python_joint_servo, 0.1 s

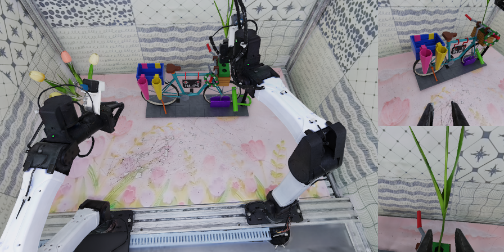R joints 19 95 89 -6 17 2, 515 -167 364, 97 5 -23, 6 -100 3, 22. L joints -10 48 54 -29 19 0, 289 206 320, 79 -47 -38, -45 -88 16, 19. Camera -117 2 858, 51 -2 -86, -5 -100 -1
right.servo_j([0.332, 1.659, 1.552, -0.111, 0.296, 0.030])
right.gripper.move(0.022)
left.servo_j([-0.171, 0.838, 0.950, -0.512, 0.335, -0.002])
left.gripper.move(0.019)

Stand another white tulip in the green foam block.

right.servo_j([0.333, 1.636, 1.542, -0.109, 0.299, 0.035])
